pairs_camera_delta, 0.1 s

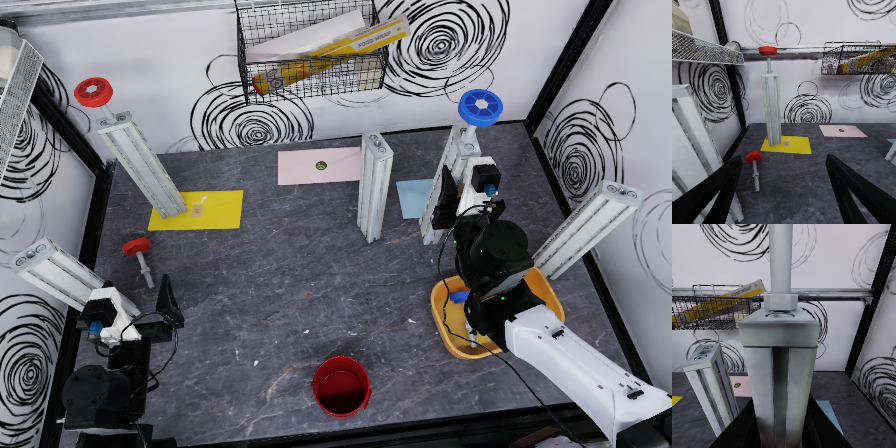R 200 -86 691, -9 -89 44, 100 -8 4, 30. L -318 99 666, -12 -87 47, 99 -11 5, 89. Camera 865, -1 -50 -87

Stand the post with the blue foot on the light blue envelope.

R: position x=+16 y=-39 z=+7 rotation rx=+3.4 ry=-1.5 rz=-0.9 grip=-19 | L: position x=-18 y=+3 z=-2 rotation rx=+0.2 ry=-4.8 rz=-7.5 grip=+1
